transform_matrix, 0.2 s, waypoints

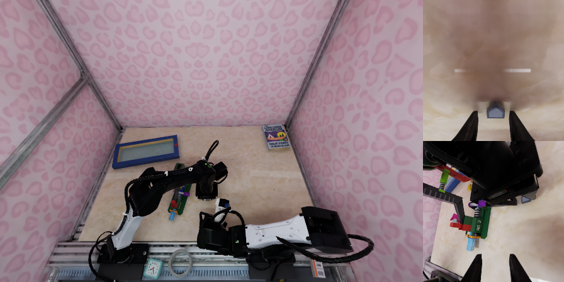R 126 -38 103, 70 45 -55, -2 -76 -65, 31. L 236 -43 18, -8 1 -100, 0 -100 -1, 36. Camera -114 -80 884, 64 1 -77, 0 -100 -2
right matrix: 0.711 -0.024 0.702 0.126 -0.468 -0.762 0.448 -0.038 0.524 -0.647 -0.553 0.103; gripper: 0.031
left matrix: 0.996 0.000 -0.085 0.236 0.001 -1.000 0.010 -0.043 -0.085 -0.011 -0.996 0.018; gripper: 0.036

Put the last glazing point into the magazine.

right matrix: 0.717 -0.027 0.696 0.125 -0.464 -0.765 0.448 -0.039 0.520 -0.644 -0.561 0.103; gripper: 0.032
left matrix: 0.996 -0.003 -0.085 0.237 -0.004 -1.000 -0.005 -0.044 -0.085 0.005 -0.996 0.015; gripper: 0.000
